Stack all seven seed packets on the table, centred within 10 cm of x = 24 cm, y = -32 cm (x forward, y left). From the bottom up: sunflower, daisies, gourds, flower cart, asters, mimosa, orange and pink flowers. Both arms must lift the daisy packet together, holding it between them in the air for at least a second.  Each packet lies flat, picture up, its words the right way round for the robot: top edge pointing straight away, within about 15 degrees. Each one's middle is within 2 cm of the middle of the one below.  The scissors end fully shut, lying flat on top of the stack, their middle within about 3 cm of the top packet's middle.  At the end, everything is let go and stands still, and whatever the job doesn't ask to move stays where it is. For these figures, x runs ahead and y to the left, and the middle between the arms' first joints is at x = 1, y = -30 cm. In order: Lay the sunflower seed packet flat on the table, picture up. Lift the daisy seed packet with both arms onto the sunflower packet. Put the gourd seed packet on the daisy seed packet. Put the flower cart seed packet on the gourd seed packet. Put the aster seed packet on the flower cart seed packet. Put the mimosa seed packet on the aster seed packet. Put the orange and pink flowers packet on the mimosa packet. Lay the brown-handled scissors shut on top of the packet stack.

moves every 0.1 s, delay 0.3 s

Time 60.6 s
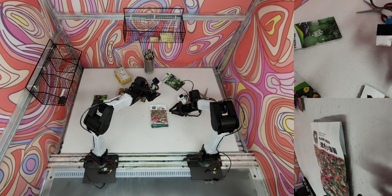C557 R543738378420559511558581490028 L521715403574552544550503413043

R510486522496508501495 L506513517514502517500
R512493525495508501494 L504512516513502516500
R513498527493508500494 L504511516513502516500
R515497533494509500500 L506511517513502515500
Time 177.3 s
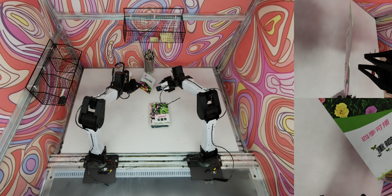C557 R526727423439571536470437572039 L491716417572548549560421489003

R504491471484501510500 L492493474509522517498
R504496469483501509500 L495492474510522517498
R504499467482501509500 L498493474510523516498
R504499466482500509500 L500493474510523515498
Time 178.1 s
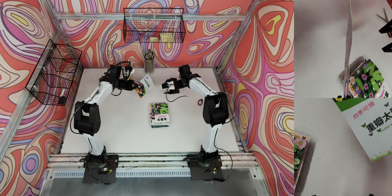C557 R530716408427566518482457589052 L486705406571562534569451446003

R503497470481500510500 L516501472509526512498
R503497471482500509500 L516502473509526512498
R502497472481501510500 L516505474508525511498
R501498472480500510500 L516508474508525511498
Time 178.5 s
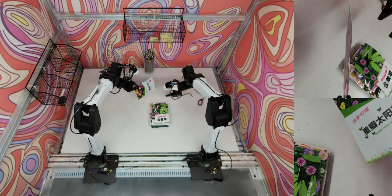C557 R532712399422562508487471595052 L488701400570567525558466426003

R501499476481500510500 L514512474507524510498
R501501481483500509500 L512515476505523510498
R501503487487500507500 L509516481503518508498
R500505491489500505500 L507519485502515507498
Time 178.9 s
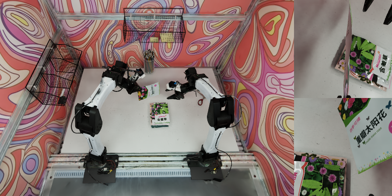C557 R533708391416555499490487599052 L493698393570570516539481410003

R499507493491500504500 L505523487500512506498
R499508496492500504500 L504524488499510506498
R499509498493500504500 L504525488498509505498
R499510499493500503500 L504527488497508505498
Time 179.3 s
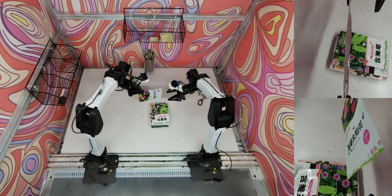C557 R534706387413549493491498600052 L496697388568573509523491403003

R499511499493500503500 L503528487497508505498
R499512500494500503500 L503526488496507505498
R499513501495500502500 L503523490496505505498
R499514502496500502500 L502520492495503504498
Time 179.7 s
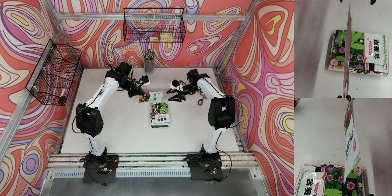C557 R534705386412546492492502600052 L497699386568573507514496401003

R499514502496500501500 L502520493494501504498
R499515502496500501500 L501520493494501504498
R499515502496500501500 L501520493494500504498
R499515502497500500500 L501518494494500503498
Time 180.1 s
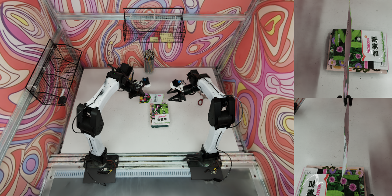C557 R534704385411545491492504600052 L497700385567574505510498401003

R499512502 L500514497495500503498
R500507501 L500508500497499501498
R500502501 L500503500
hold
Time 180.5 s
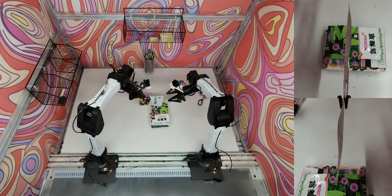C557 R534707386411544490492507599052 L498703383565576502509495401003

L501498500
L501497501
L501496501
L501496501
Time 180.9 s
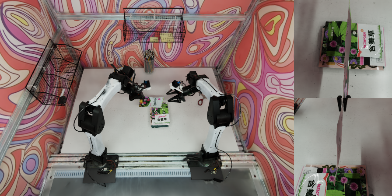C557 R534708386411544490492507599052 L497706383564577500509492401003

L501496501
L500497501
L500497500
L500497500
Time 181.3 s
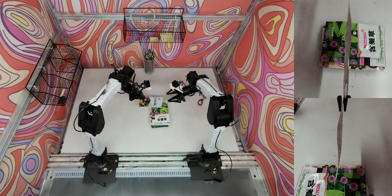C557 R534708386411544490492507599052 L497706383564577500510492401003

L500497499
L500497499
R490507503501500503500 L500497499
R481514507502501505500 L500497499
R474521505501501506500 L500498499
R469522502500500507500
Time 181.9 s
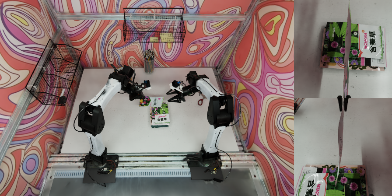C557 R534708386411544490492507599052 L498705384564576501510493401003

R468517500500499505490
R468512500500499504490
R477505502501499503460
R486501502502500502460
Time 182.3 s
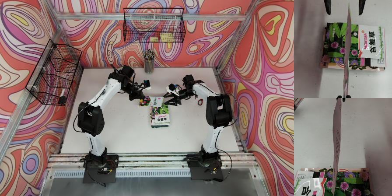C557 R528716385409541490493509599050 L497705383565576501510493401003

R494499504501500502476 L500500500500501500528
R496498505503500501500 L502499497498501499528
R496498504 L501499498499501500519
R496498503 L501500499
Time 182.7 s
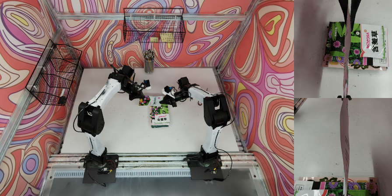C557 R522719384409539488492511599002 L497705384564577503511494401007

R496498503
R496498502
R497498501 L493492502
R497499501 L487484502
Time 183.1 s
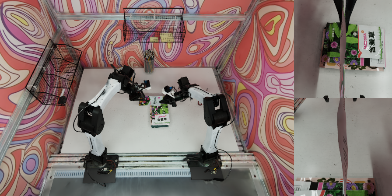C557 R522719384409539489492510599002 L498705383565576501510493401029

R499499502 L478474502
R499499502 L471469501
R500498502 L470472500
R499497502500501501499 L471474497
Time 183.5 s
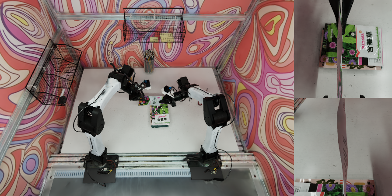C557 R521719384409539489492509599002 L497702383564576500508493401029

R499497504 L473475494497501500500
R498488507495507505499 L478485495497496500500
R496479509490512508499 L484497497497492501500
R498475505487516511499 L487508496496489502500
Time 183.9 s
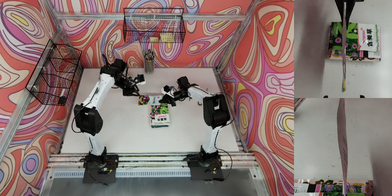C557 R521718385408539489492509599002 L489692384565576503509496401029

R500468501486518513499 L487508498498486501500
R501465499487519514499 L484507502501484502500
R501465499488519515499 L481507505502483502500
R501470498488519515499 L478508508503482503500
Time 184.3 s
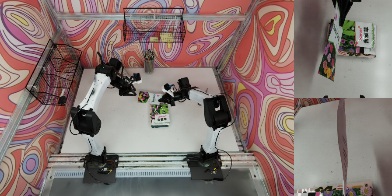C557 R520717386406534496503521598002 L485690382565576503514493401029

R502474497488520514499 L477510509502482503500
R502476497488521513499 L476512509502482503500
R504476498488522513499 L475512508502482503500
R505477498489523513499 L473513507503482503500
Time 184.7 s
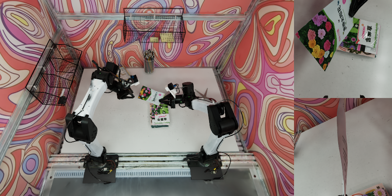C557 R521713383403523508517539590002 L481691379564576511526492404029

R506479498489524513499 L473512507503482503500
R507482498489525513499 L472512507503482503500
R508483499488525513499 L472512508503482503500
R509486496488525513499 L471513507503482503500
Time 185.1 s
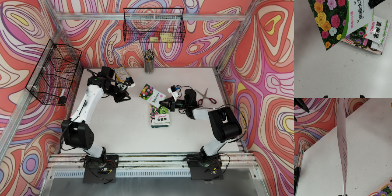C557 R521712379404517521527558577002 L475695378561577520540492408029

R509489492488525513499 L470514507503482503500
R508490489489523512499 L470513506503482503500
R507490490490522512499 L470513506503482503500
R509489495491523512499 L471513506503482503500
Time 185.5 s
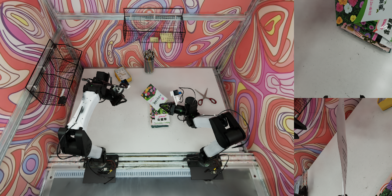C557 R521712374408515536535573559002 L468698377557577529552493415029

R511490498490525512499 L471513506502482503500
R513492500489526513499 L471513507502482503500
R515493501488527513499 L471512507502482503500
R516496502487528513499 L472512506503482504500
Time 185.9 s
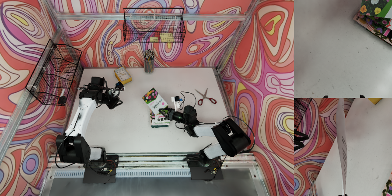C557 R520714367413515547537584540002 L462701375552577537564494423029

R517497502487528513499 L473511505503482504500
R518502503486529512499 L474510506503482504500
R520506503485529511499 L474509507502481503500
R521509504484529511499 L476509507502481503500
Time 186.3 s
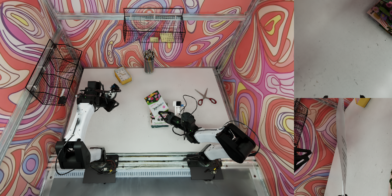C557 R520714363421516560534592521002 L455705374545578544573495432029

R522510505485528511499 L478508506502482503500
R521508506489524508499 L482506506502485503500
R520507507492520507499 L484504507503487503500
R518505507494518506499 L485504508503488503500
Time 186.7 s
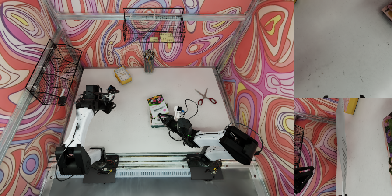C557 R520716361432520571527596499002 L451707373538578549582496442029

R515505507495516506499 L486504508502489503500
R513506505495515505499 L487503507502489503500
R512506505495514505499 L488503507502489503500
R511500506498512504499 L489503507502491503500
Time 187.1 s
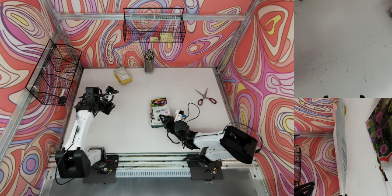C557 R522719361442525577520597485002 L449708373534578553586497449029

R510496507500510503499 L490503507502493502500
R509493507502508502499 L491503507502494502500
R507492506503506502499 L492503506502495502500
R507492505503505502499 L493503506502495502500
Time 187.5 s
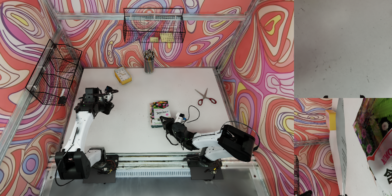C557 R523723361447529580517596476002 L447708373530578554589497455029

R506492505503505501499 L493502505502496502500
R505492505503504501499 L495500504502497502500
R504493503503503502499 L497499503
R502493502502502502499
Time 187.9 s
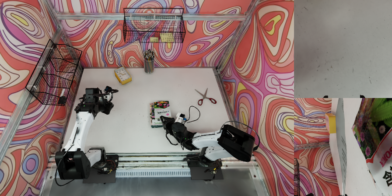C557 R524723361449529581515596475002 L446709374528578556590498457029

R501494501
R500496500
hold
hold
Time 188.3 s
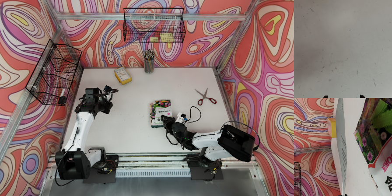C557 R525722362452527583514596476002 L445709375525578558591500459029

hold
hold
hold
R493507497502499503499
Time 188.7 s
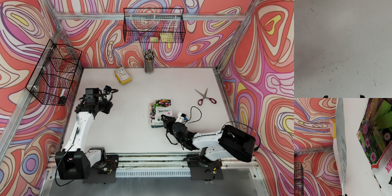C557 R525721362452526584513596477002 L445709375525578558591501459029

R486513494504499507499
R490523493501499502499
R500525494499500498499
R504510500494501497519
R504511501488501493519
R504514501483501489514
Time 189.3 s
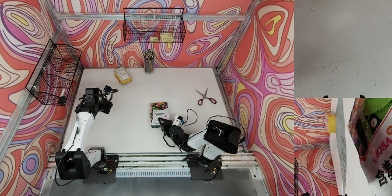C557 R521728360450526582514596478002 L445709375525578558591501459029

R502518500479500487500
R506529499476500483511
R509536496474499480510
R515533487479499483505
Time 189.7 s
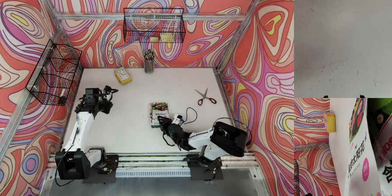C557 R520725361450531581514595472020 L445709375525578558591501459029

R520528479485499488500
R524521472490500492500
R525517469493501493500
R524506472494501493500
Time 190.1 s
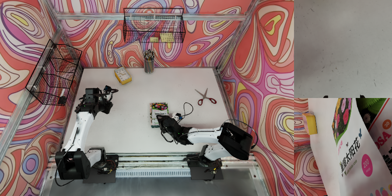C557 R520728361454549574524587457029 L445709375525578558591501459029

R524495479495502493500
R527485493495499488514
R526479502494495484514
R521485504494493483507
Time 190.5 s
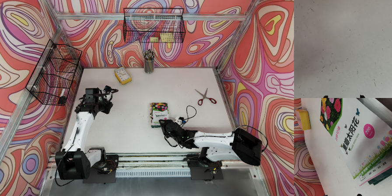C557 R523727353453552571526585454029 L445709375525578558591501459029

R526493506493489480514
R531501506492485477513
R526505504492487481507
R525500505493485483514
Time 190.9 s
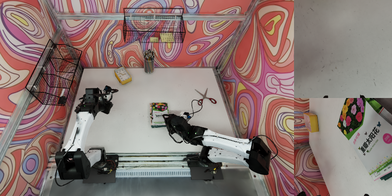C557 R528715355454555570530584454046 L445709375525578558591500459029

R525501505492482483514
R527500508493484485507
R527500509493483486514
R526503508492482486514
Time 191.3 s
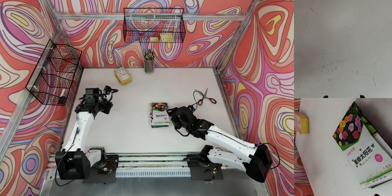C557 R537712360458564564546576454066 L445709375525578558591500459029

R527502510492482486507
R529501512492482487511
R529501512492481488511
R531502513492482488506
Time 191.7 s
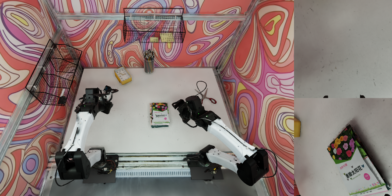C557 R547709368461571559559568456082 L445709375525578557591500459029

R519504504493485492500
R519504504494485492500
R523504506493485492500
R530502515493485491500
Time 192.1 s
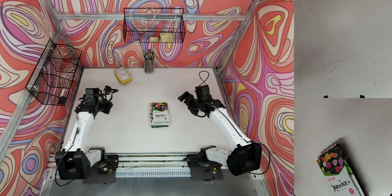C557 R559707376465578552571558461093 L445709375525578557591500459029

R524503510494488493500
R522505507494487494500
R525506507493487493500
R530505515492486492500
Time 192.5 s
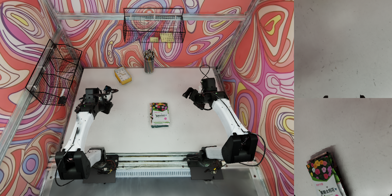C557 R567706383468582547580550467093 L445709375525578557591500459029

R524506510493489494500
R523507508493488494500
R525509507492488494500
R533508514492488493500
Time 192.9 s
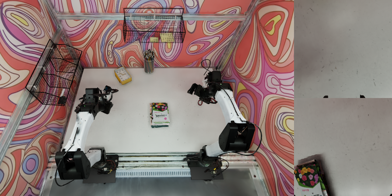C557 R577705390471586542587542474093 L445709375525578557591500459029

R536512516491488492500
R536514513491487490500
R532514510491487491500
R532517509490486490500
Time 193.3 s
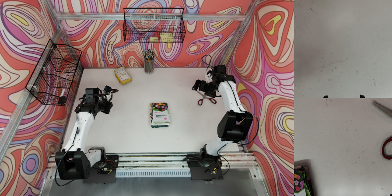C557 R586706397475589538592534482093 L445709375525578557591500459029

R533519510490486489500
R528519506490488491500
R526522503489488491500
R524523500489488491500
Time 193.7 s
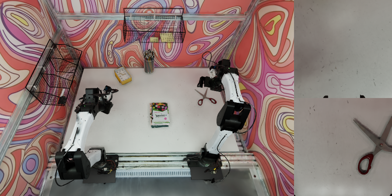C557 R597707406481592533597523492093 L445709375525578557591500459029

R522522501490489492500
R517525497490491494500
R513525493491493495500
R510524492491494496500
